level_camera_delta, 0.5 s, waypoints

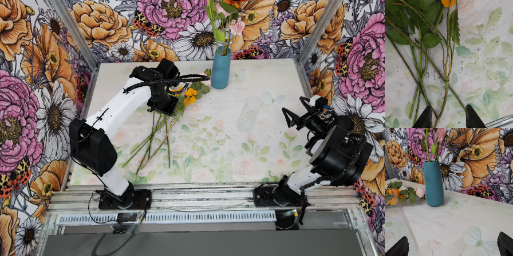R 384 702 483, -54 0 84, 84 1 54, 94. L -112 704 464, 10 98 18, 91 -2 -42, 37. Camera 888, -2 88 48, 100 2 0

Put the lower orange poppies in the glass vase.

R500500500499500500499 L493496483495498504501
